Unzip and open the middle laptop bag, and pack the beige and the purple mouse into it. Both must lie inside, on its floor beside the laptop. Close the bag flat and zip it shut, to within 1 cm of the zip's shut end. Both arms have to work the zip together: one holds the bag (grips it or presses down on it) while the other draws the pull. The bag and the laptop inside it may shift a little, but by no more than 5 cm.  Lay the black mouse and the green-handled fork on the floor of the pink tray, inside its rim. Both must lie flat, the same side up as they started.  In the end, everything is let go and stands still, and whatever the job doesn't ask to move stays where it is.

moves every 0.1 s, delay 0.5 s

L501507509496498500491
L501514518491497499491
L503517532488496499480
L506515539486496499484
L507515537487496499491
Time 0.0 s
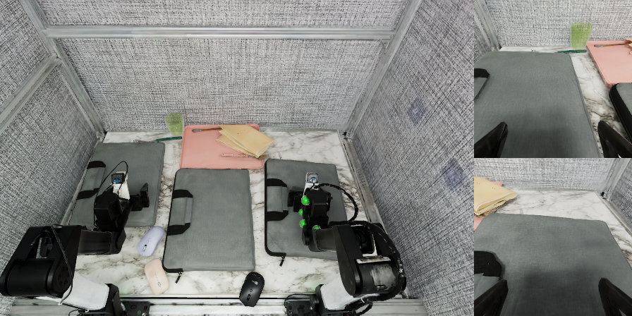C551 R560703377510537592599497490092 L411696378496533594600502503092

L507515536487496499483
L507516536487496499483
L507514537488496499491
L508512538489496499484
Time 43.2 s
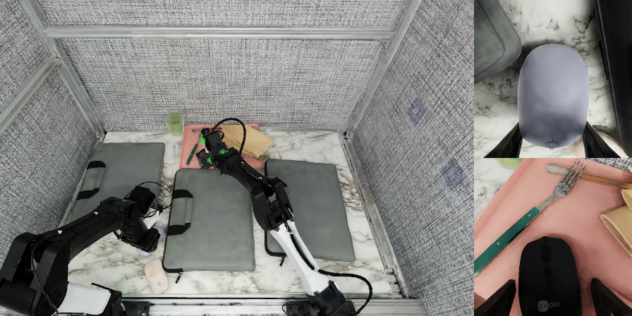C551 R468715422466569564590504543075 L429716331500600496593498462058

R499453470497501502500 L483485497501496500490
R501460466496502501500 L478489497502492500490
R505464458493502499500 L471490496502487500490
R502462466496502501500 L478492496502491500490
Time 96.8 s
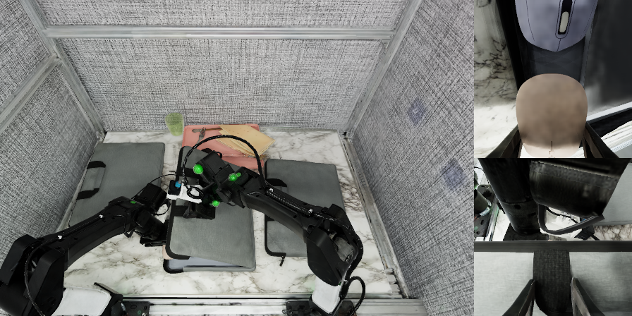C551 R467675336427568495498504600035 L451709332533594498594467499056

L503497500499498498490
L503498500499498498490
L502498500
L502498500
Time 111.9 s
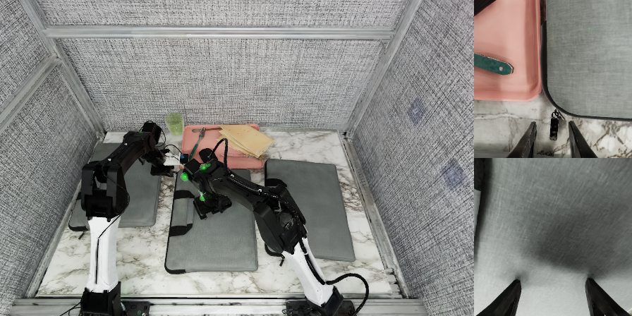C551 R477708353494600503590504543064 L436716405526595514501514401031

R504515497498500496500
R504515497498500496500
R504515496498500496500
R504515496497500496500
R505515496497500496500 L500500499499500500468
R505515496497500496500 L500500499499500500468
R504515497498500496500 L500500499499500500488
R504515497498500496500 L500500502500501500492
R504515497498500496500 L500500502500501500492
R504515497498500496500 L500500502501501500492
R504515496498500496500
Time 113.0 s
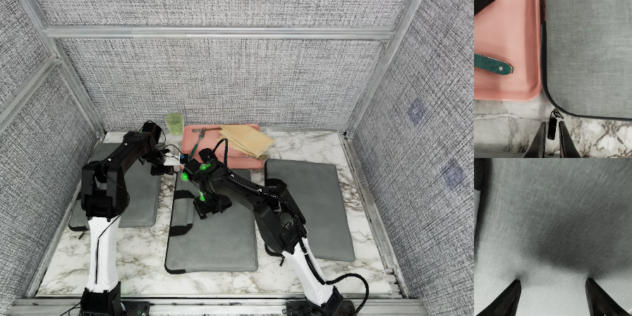C551 R477708353494600503590504543064 L436716404526595514501514401010

R504515496498500496500
R505515496498500496500 L501507502
R505515496498500496500 L501515503502500499492
R505515496497500496500 L503516495501499498492
R505515496497500496500 L504518487499497498492
R505514496498500496500 L506517477496497497492
R505515496498500496500 L509517471493497496492
R505515496498500496500 L512517460489498495492
R505515496498500496500 L514517450486498494492
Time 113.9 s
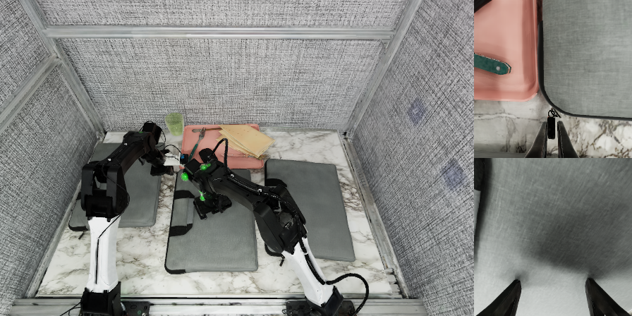C551 R477708353494600503590504543064 L436716404526596513502513401008

R505514496498500495500 L514517456486499494492
R505515496498500495500 L514516456488497493492
R505514496498500496500 L514516458490495494492
R504514496498500496500 L513515447490494494492
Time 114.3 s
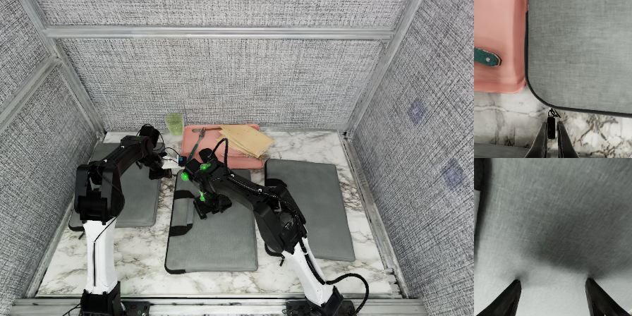C551 R477708353494600503590505543064 L435716400526595515507514401008

R505515496498500496500 L512515443490494494492
R505514496498500496500 L511515447490495495492
R505515496498500496500 L510514446490495495492
R505515496498500495500 L508514444490494495492
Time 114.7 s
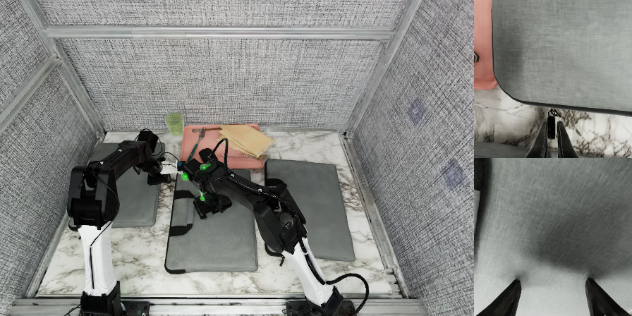C551 R477708353494600503590505543064 L435716392526596513509511401008

R505515496498500495500 L507514447490495496492
R505514496498500495500 L507513445490495496493
R505514496498500496500 L506513442490494496493
R504514496498500496500 L505513444490495497493
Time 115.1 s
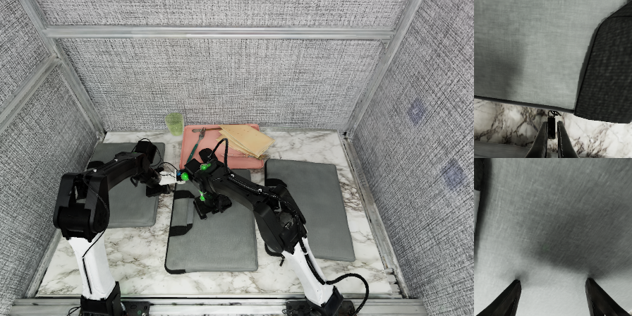C551 R477708353494600503590505543064 L436716381527595513514509401008

R504514497498500496500 L504513442489495497493
R505515496498500496500 L503512440489494498493
R504515496498500496500 L503512442489495498493
R504514496498500496500 L502512438488495499493
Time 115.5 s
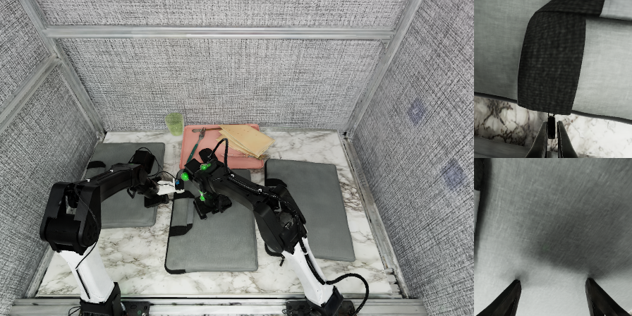C551 R477708353494600503590505543064 L437716370528595514519509402008

R505514496498500495500 L501512436488494499493
R505514496498500495500 L501511438488495499493
R506514497499500495500 L500511435487495499493
R506514499499500495500 L499511434486494500493
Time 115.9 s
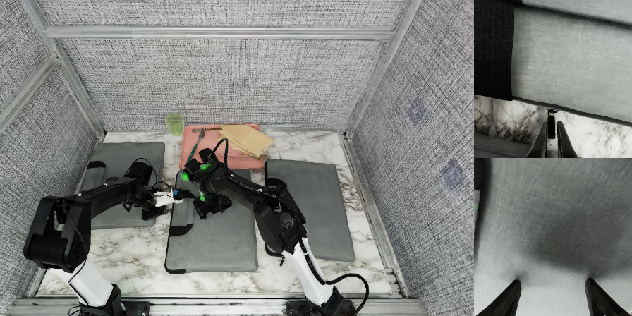C551 R477708353494600503590505543064 L437716358528595515524508403008

R506514499500500495500 L499511436486494500493
R507514499500500494500 L498511434487494501493
R507514500500500494500 L497511433488493501493
R508514500500500494500 L496510442489494501493
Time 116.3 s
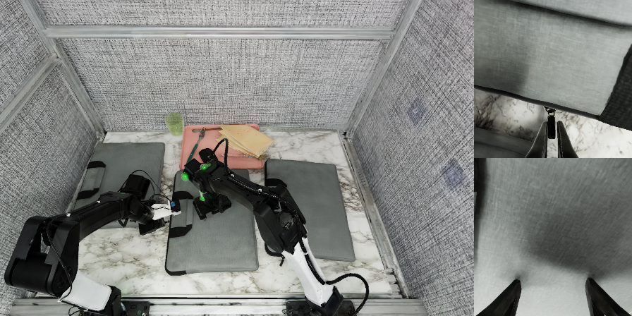C551 R476708353493600501590506543064 L437716347528595515529507404008

R507514500500500494500 L494510449489492502493
R507514500500500494500 L493510457489489502493
R507514500500500494500 L492510459490487503493
R507514500500500494500 L491510460491486504493
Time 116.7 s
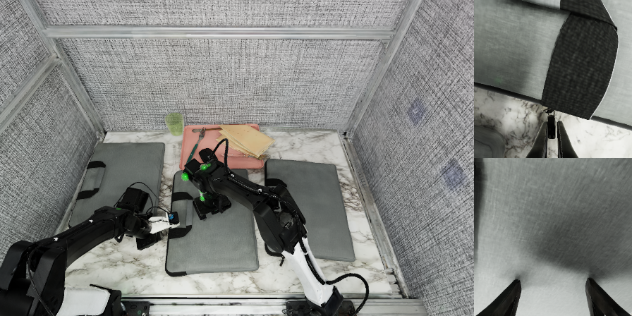C551 R476708352492600501590507543064 L438716334528595514532505405007

R507514500500500494500 L489510462491485505493
R507514501500500494500 L488510463492484505493
R507514501501500494500 L487510466493482505493
R507514500500500494500 L487510468493480506493
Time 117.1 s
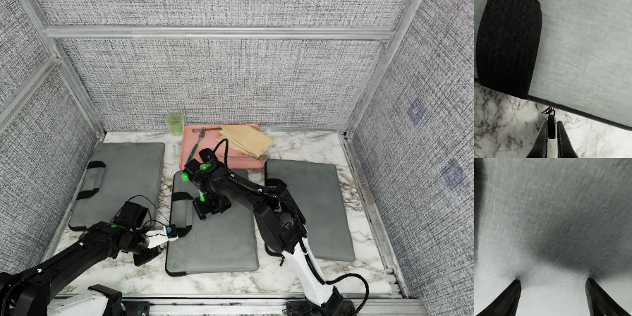C551 R476708352492600501590507543064 L439716323529595513537501407007

R507514500500500494500 L490509473494479505493
R508514500500500494500 L492508478495479504493
R508514500500500494500 L495508481496479504493
R508514500500500494500 L497508484496479504493
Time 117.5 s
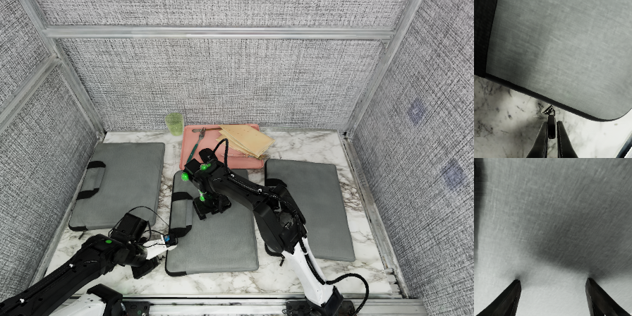C551 R476708352492600501590507543064 L439716314528595514545500411007

R508514500500500494500 L500507486496480503493
R508514500500500494500 L503506490497480502493
R508514500500500494500 L507505493498480500493
R508514500500500494500 L510504495498481500493
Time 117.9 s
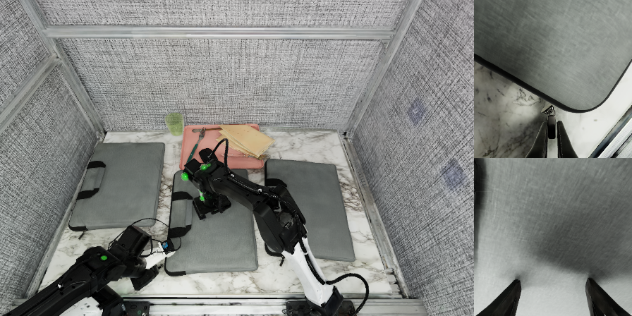C551 R476708353491600501590507543064 L440716309525595516555500416007

R508514500500500494500 L513504497498480500493
R508514500500500494500 L515504498498480499493
R508514499500500494500 L517504500499479498493
R507514499500500494500 L518503503500479497493
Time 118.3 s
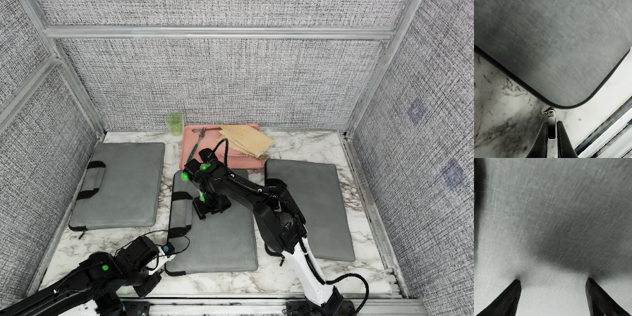C551 R476708353491600501590507543064 L442716304521596518567500426007

R507514499500500494500 L520503505501478497493
R507514499500500494500 L521503507502478496493
R507514499500500494500 L523503509503479495493
R507513499500500494500 L523503511505479495493
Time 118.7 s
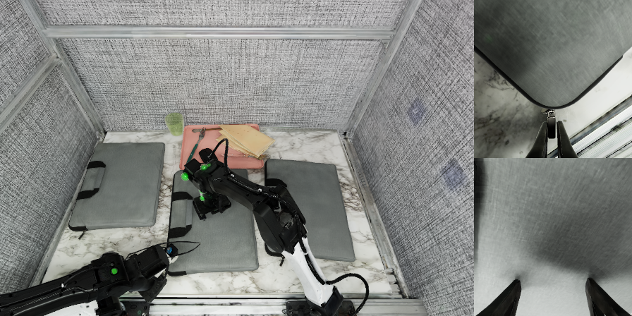C551 R476708353492600501590507543064 L445716301515597517576499435007

R507513499500500494500 L526503512506481495493
R507513499500500494500 L528503513506482495493
R507513499500500494500 L528503513506482496493
R507513499500500494500 L525505513506482498493
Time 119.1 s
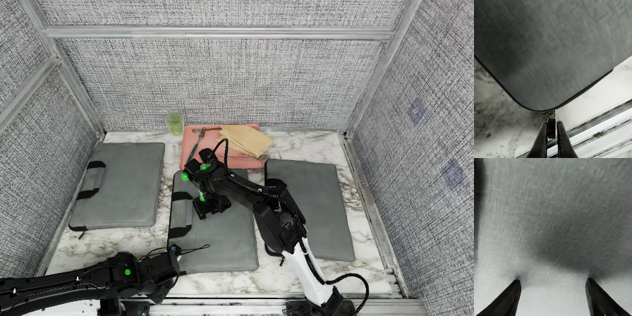C551 R476709353492600501590507543064 L449717300510598515585499447007

R507513499500500494500 L522505511506486499493
R507513499500500494500 L520505510506490500493
R507513499500500494500 L512505510506493500493
R507513499500500494500 L507505509506496499493
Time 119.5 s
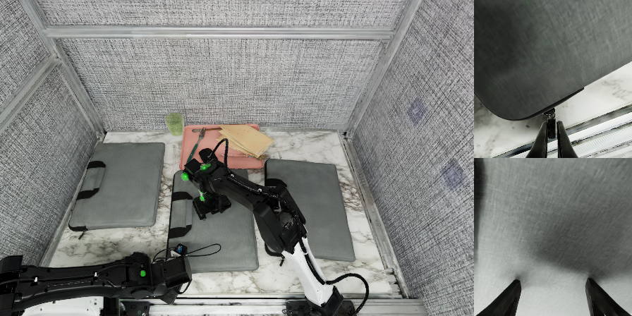C551 R476709353492600501590507543064 L456717299508599515591499458007

R507513499500500494500 L501502509506498498493
R507513499500500494500 L497499509506499498493
R507513499500500494500 L497499509506499498493
R507513499500500494500 L497500509506499499493
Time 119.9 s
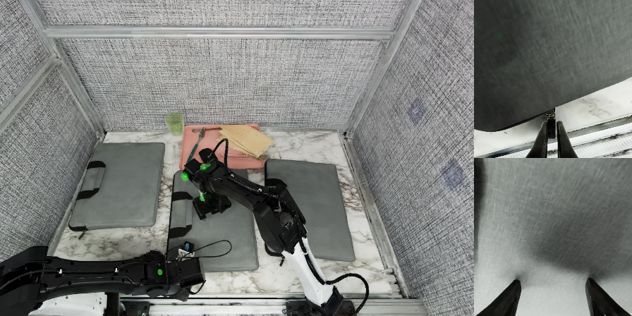C551 R476709353492600501590507543064 L463717301506599515595500468007

R507513499500500494500 L498500508506499499523
R507513499500500494500 L498500508506499500523
R507513499500500494500 L497500508506499500518
R507513499500500494500 L495502507505499501500
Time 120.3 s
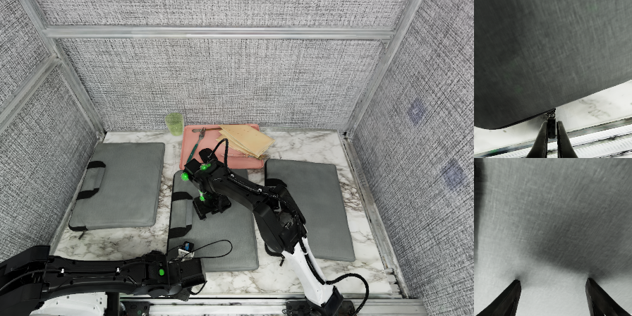C551 R476709353492600501590507543064 L463716301505599516595500470007

R507513499500500494500 L495503504503499501500
R507513499500500494500 L494504502
R507513499500500494500 L491495499500499504500
R507513499500500494500 L489485497499500505500
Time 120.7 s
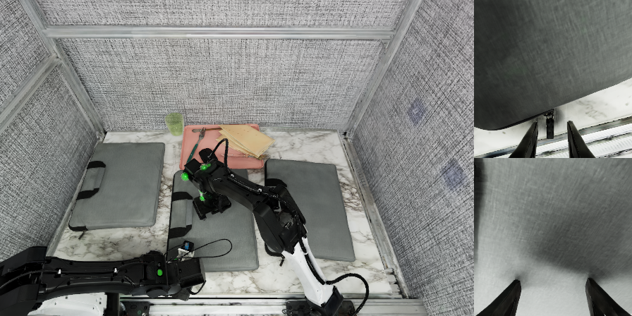C551 R476709353492600501590507543064 L464716301507598518595498470028

R507513499500500494500 L495477498499500502500
R507513499500500494500 L503473500500500499500
R507513499500500494500 L504481501
R507513499500500494500 L501490500
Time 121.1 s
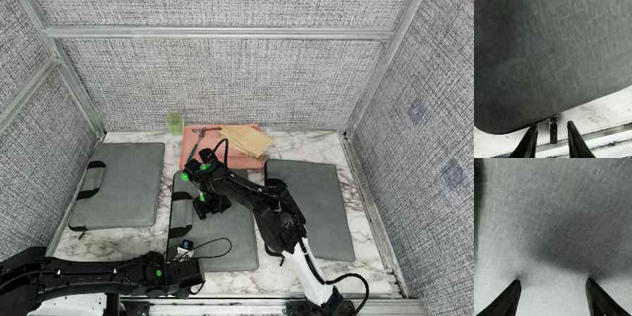C551 R476709353492600501590507543064 L463716303507597521595499470029

R507513499500500494500 L498496499
R507513499500500494500 L499496498
R507513499500500494500 L500496499
R507513499500500494500 L501496499
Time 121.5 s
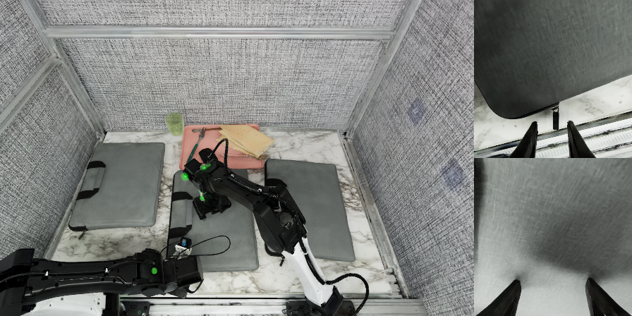C551 R476709353492600501590507543064 L463710303508597522595499470029

R507513499500500494500 L502498499
R507513499500500494500 L501499499
R507513499500500494500
R507513499500500494500
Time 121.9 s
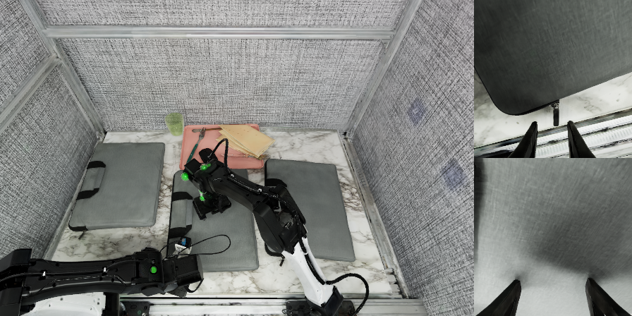C551 R476709353492600501590507543064 L462709303507597522596500470029

R507513499500500494500
R507513499500500494500
R507513499500500494500
R511503495498500492500 L493491497498500503500
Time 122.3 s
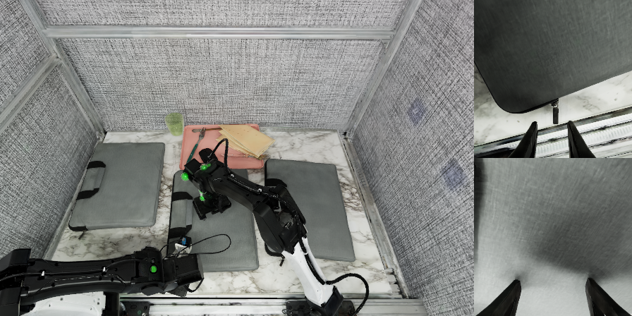C551 R476709353492600501590507543064 L463708303506597522596500470029

R515493491496500490500 L485482495497500507500
R518479489495500489500 L478465496497505508500
R521465486495500489500 L472454497496509509500
R511452498502499496500 L466451503496508506500
R494441514510499506500 L462455509497505504500
R500439516514499510500 L465468509497502503500
R514442509515499510500 L472476506498502502500
R526444502513500508500 L481483504498502501500
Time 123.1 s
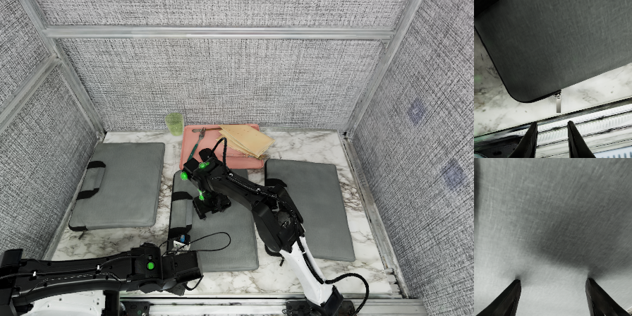C551 R477708352497600499590504543065 L461701303504598521595503469029

R529440501515500510500 L488487504499501500500
R526441501515500511500 L492490504499500499500
R526448498514500510500 L495492504500499498500
R517456500511500509500 L497494503
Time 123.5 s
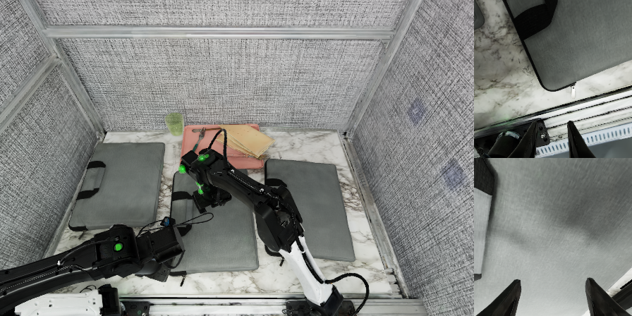C551 R478700354498600503590501544065 L453685307505598521595502469029

R513461501511500508500 L499496501
R510464501510500508500
R512465499509500507500
R510463500509500508500
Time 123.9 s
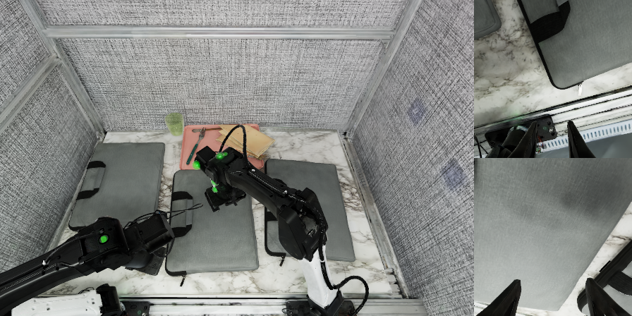C551 R490690352496599510591500542065 L449681309505598521595501470029

R508464501510500508500
R504468501509499507500
R503470500508499507500
R503470500508500507500
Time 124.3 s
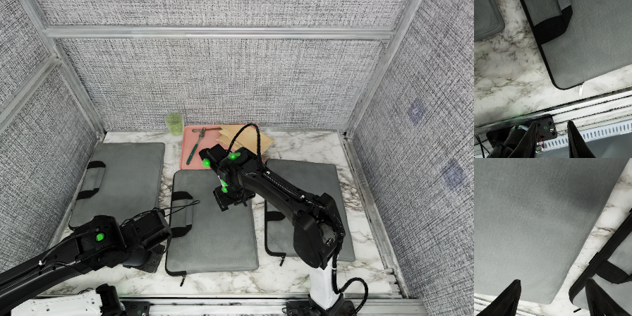C551 R496686351494599514591499542064 L448680310506598521596501471029

R506469499508500507500
R506467499508501507500
R505468500508500507500
R502471501507500507500
